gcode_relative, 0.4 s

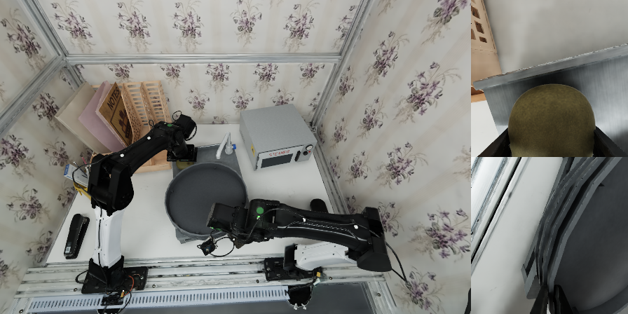R 104 -87 160, 35 22 -91, 77 48 41, 5. L 432 91 102, 28 -1 -96, -6 -100 0, 68. Camera -151 -71 844, 62 -6 -78, -7 -100 2

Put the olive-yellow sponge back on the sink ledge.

T1 G91 G1 X0.0 Y0.0 Z0.0 A0.0 B0.0 C0.0 S0.0
T2 G91 G1 X1.5 Y-0.6 Z0.2 A0.0 B0.0 C0.0 S27.5
